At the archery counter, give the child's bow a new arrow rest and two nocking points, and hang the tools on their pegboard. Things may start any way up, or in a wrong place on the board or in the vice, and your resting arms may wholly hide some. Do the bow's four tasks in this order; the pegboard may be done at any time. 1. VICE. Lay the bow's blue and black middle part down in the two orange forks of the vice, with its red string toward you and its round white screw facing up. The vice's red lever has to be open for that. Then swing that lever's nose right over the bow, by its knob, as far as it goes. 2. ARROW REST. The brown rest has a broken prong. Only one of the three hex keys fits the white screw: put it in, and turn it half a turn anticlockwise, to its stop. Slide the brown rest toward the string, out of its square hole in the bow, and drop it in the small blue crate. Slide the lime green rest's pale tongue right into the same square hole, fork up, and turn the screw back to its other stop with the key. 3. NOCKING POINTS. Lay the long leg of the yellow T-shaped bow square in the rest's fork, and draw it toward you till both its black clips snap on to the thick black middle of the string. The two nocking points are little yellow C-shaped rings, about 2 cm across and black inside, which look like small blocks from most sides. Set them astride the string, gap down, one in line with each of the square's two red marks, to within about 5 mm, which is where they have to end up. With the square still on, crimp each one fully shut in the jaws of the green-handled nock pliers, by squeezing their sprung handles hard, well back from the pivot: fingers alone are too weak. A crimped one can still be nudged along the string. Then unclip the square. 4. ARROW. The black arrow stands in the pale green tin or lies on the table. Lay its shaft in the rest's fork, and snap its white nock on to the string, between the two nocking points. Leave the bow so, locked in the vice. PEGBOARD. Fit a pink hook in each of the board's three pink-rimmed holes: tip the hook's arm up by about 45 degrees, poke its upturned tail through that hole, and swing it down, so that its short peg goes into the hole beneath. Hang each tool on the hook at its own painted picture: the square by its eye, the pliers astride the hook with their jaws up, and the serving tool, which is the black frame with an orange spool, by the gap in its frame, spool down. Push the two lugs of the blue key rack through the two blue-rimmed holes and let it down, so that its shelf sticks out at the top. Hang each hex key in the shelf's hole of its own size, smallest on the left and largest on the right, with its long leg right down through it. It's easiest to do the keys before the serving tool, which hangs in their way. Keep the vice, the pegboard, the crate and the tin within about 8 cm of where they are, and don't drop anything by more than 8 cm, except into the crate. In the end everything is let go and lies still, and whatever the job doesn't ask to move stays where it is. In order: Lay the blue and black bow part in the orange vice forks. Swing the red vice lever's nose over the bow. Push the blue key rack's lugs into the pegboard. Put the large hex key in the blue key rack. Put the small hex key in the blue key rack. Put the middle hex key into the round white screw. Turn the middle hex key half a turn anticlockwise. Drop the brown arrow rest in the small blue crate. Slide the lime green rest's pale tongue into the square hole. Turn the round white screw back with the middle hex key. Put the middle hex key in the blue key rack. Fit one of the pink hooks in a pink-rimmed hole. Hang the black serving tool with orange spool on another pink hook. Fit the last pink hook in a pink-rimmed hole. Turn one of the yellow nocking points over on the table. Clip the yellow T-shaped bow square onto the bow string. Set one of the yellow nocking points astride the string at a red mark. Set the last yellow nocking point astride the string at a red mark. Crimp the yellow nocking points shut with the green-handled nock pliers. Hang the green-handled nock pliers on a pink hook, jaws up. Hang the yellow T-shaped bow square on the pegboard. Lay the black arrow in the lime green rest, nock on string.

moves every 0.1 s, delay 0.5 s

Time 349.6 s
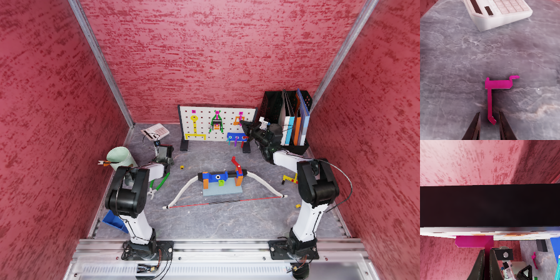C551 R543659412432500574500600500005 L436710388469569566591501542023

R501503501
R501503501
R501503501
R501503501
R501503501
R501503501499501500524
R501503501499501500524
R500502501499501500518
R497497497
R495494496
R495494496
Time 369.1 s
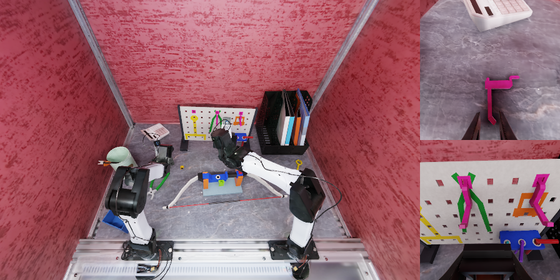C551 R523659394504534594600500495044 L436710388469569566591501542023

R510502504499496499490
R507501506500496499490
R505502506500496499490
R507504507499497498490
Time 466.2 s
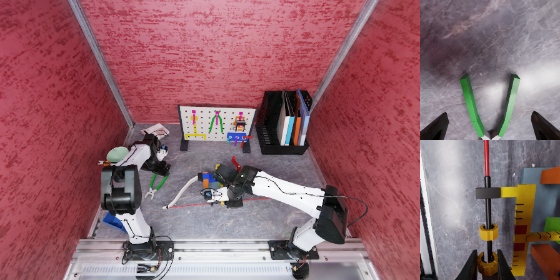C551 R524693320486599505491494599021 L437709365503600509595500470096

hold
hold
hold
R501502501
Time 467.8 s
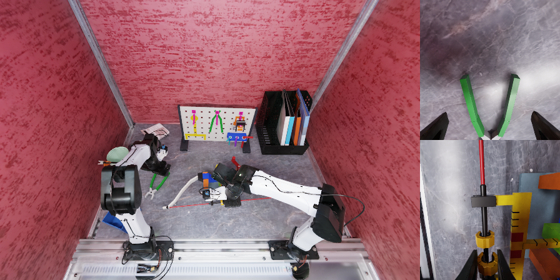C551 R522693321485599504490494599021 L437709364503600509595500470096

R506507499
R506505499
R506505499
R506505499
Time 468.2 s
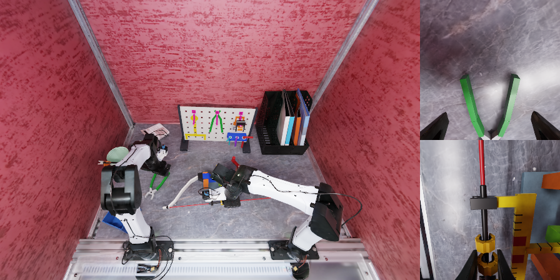C551 R522695321486599503490496599021 L437709364503600509595500470096

R506505499
R505505499
R504503500
R502502500
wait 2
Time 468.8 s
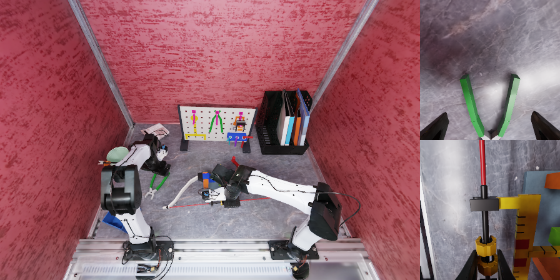C551 R522696321487599502490497599021 L437709364503600509595500470096

hold
hold
hold
R500500500500500500514
R500500499500500500514
R500500499500500500513
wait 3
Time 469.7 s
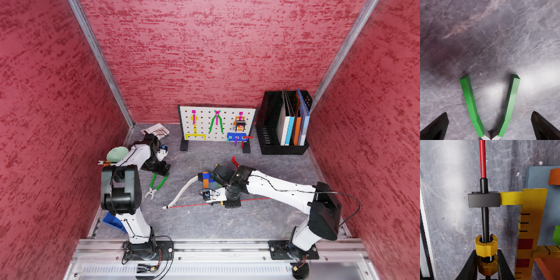C551 R523697321489599502490497599021 L437709364503600509595500470096

hold
hold
hold
hold
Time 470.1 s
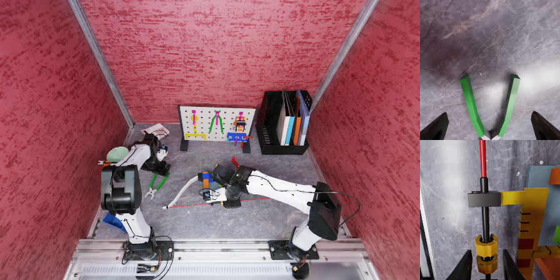C551 R523697321489599502490497599034 L437709364503600509595500470096

R501493500 L501509500
R502487500 L502517500500501500500
R502487500 L501518498
R500481501 L501516500
R500476501 L501511503
R499474502 L501509504
R500476502 L501510502
R501477501 L502509501
R501480501 L502507500
R501483501 L502508501
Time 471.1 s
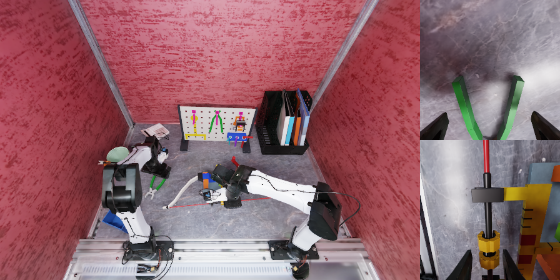C551 R524696320490600501490498600034 L437713363503600507595499470096

R500485502502500503500 L502510501
R499485502502500503500 L502509500
R499485503502500503500 L502508500
R499485503502500503500 L502507500
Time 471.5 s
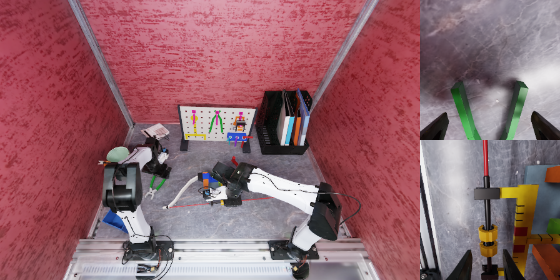C551 R524693320490600501490498600034 L437715364503600508595500470096

R499487503502500503500 L502506501
R499492501 L502505500
R500497500 L502504500
L502503499
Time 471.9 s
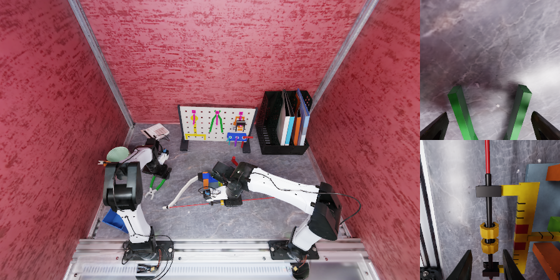C551 R524692320491600500490499600034 L437717364503600508595500470096

L502503499
L502503499500501500496
L502502499
hold
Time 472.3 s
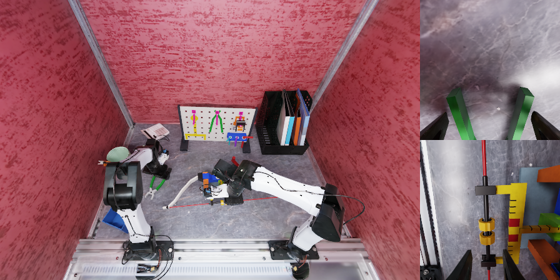C551 R524688321488599502491497600034 L437718365503600509595500470096

hold
hold
hold
L500501500500500500475
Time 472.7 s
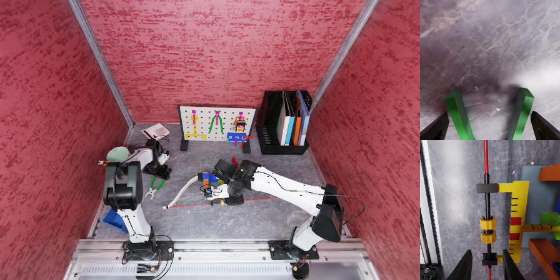C551 R525688320489599501490497599034 L437718364503600509595500470094

L500501500500500500475
L500500500500500500488
hold
hold
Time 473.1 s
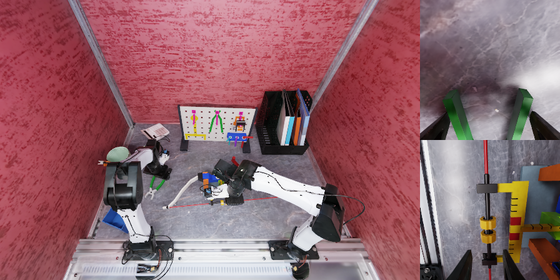C551 R525688321489599502490497599034 L438719364503600509595500469093

hold
hold
hold
hold
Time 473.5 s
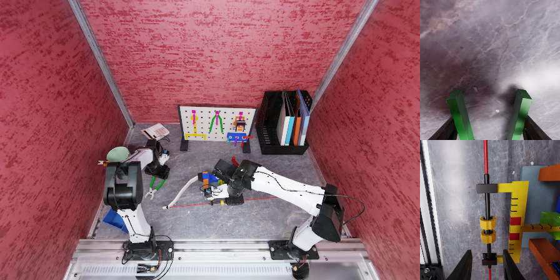C551 R525688321489599502490497599034 L438719364503600509595500469071

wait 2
R505498503500504506500 L500490498
R510495507500509513500 L500479496
R515492508501513518500 L508468502504500498500
R515487506502513521500 L516456508509500497500
R505488502502509518500 L516457513511500497500
R502491501501508517500 L521455519515500494500
R502494501500508516500 L524457521516499492500
R506495502500509516500 L529455523517499491500
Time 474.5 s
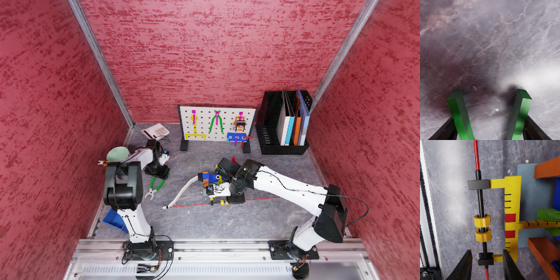C551 R527689323484599502496497600034 L438718364503600507595500469071

R503493501500507513500 L524460521515499492500
R502493500501506514500 L524456524517499491500
R504496500501507515500 L524452525519498490500
R509498500501508516500 L528447526521499489500
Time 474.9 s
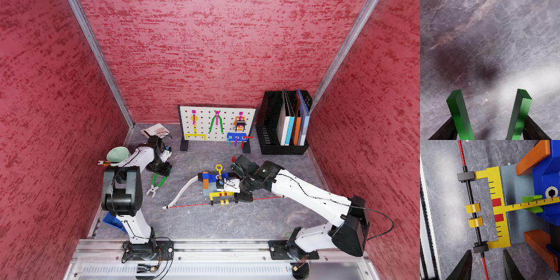C551 R531685325469595508506494600034 L442710366505599514594500467071

R508496500502508516500 L531440528523500487500
R506496501502507516500 L532438528524500486500
R505497500502507516500 L531438527524500486500
R506500500502507516500 L532438524524501485500
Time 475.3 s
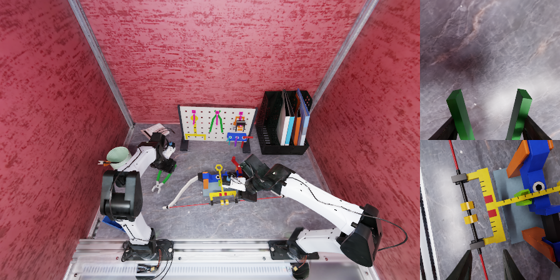C551 R534684326459591512515494599034 L449703369510597522594498466071

R506500499502506516500 L532435522524502485500
R505500499503506515500 L531435521523502485500
R504500499503506515500 L532433519523503484500
R504501498504505516500 L533431517524504483500
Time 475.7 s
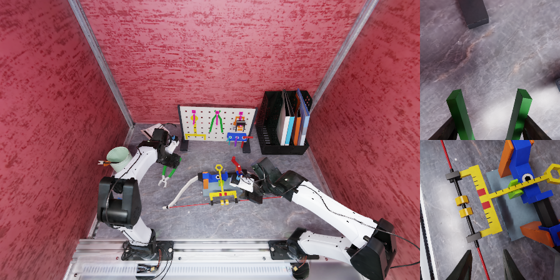C551 R539684327450585517524494597034 L457693373518592536593496464071

R504501499504505515500 L532433515523504483500
R504500499504505516500 L534431511524506483500
R503499499505504516500 L536432507524507482500
R503499499505504515500 L533437505522507483500
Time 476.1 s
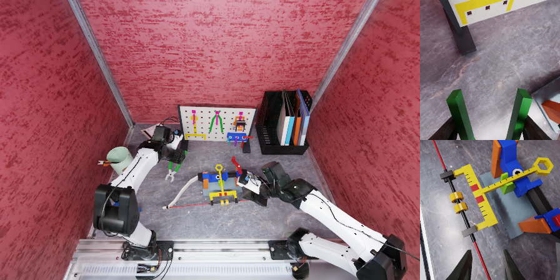C551 R543685327442578523532496595034 L465683377527583548592492461071

R499498499504501512500 L534440500521508482500
R496496500503500509500 L536443496521510482500
R494496500502499506500 L532449495519509484500
R495497499501499505500 L535448491520511483500
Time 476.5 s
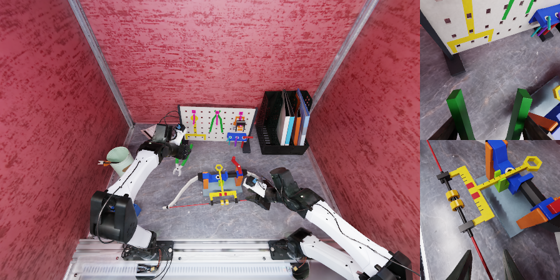C551 R546687326436571530539497592034 L474672379539572557589487456071

R496499498501499504500 L537446488521513482500
R497499498500499504500 L538448483521514481500
R497499498 L537449481520515481500
R498499499 L526453486518511484500
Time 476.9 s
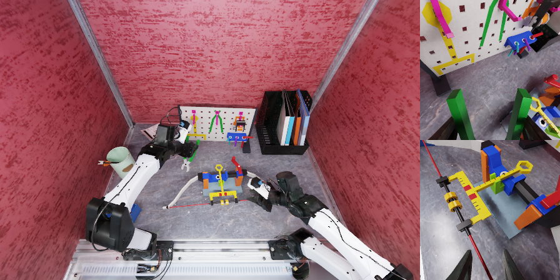C551 R548687326431564534542497591034 L484663378551560562584483448071

L522455487517510486500
L519457487516509487500
L518460485515509488500
L514461487514508489500
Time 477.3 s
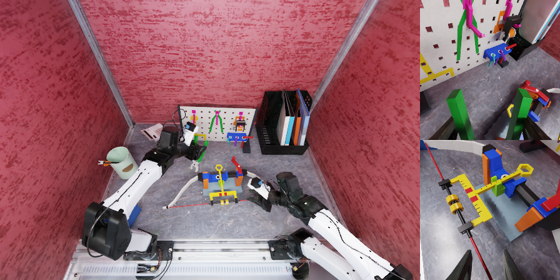C551 R547687326429562534541498591034 L494659373564547561575479437071

L512462489513507489500
L510463490513506490500
L510465489513506490500
L509466488512506491500
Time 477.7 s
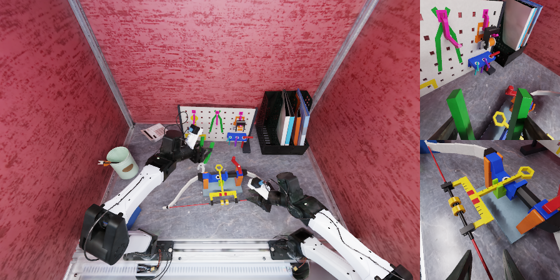C551 R546687326428561534541498591034 L501656370573538557567478430071

L509465488512506491500
L508465488512505491500
L507465490512505491500
L504466492511503492500
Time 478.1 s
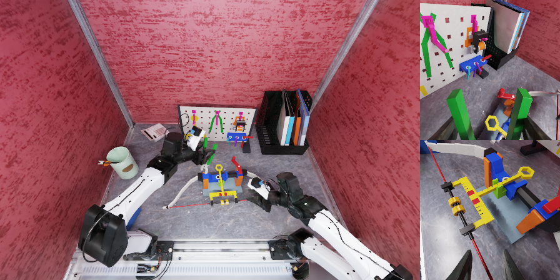C551 R546687326428561534541498591034 L504655367577533555563477426071

L503466495510503493500
L502468495510502493500
L502468495510502493500
L502468495510502493500
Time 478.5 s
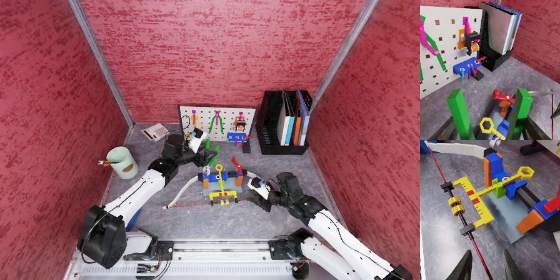C551 R546687326428561534541498591034 L506655365580530553559477423071

L501471496509502494500
L501480498506502496500
L501490500503501498500
L500497502
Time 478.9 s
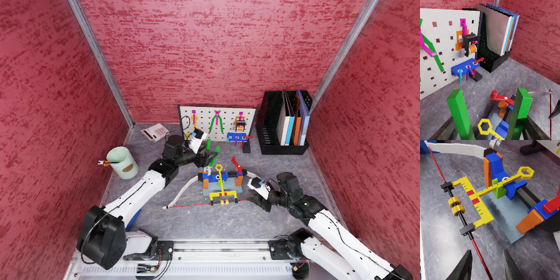C551 R546687326428561534541498591034 L507654364580528552559478422071

L499498502
L499499502
L499500502
L499500502
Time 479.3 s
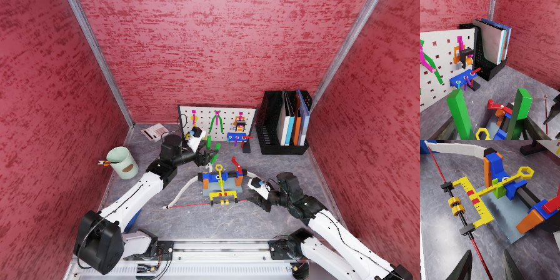C551 R546687326428561534541498591034 L507647363583520552556481419071

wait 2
L506500493502503498500
L512500484504506496500
L516502477505509495500
L518506470505512494500
L516504467506512493500
L514501466507512492500
